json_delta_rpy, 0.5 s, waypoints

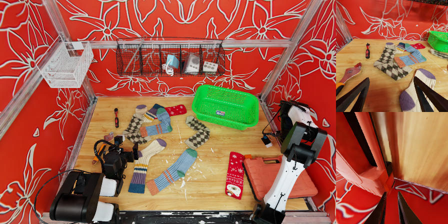R 310 -529 61, -42 -22 -88, 91 -10 -41, 21. L 331 275 90, 96 -10 -25, -9 -99 7, 92. Camera -133 65 875, 65 1 -76, 0 -100 -1

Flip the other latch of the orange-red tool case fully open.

{"right": {"position": {"x": -5.9, "y": -1.6, "z": -2.7}, "rotation": {"roll": -0.2, "pitch": -0.7, "yaw": 0.1}, "grip": 0.22}, "left": {"position": {"x": 0.0, "y": 0.0, "z": 0.1}}}
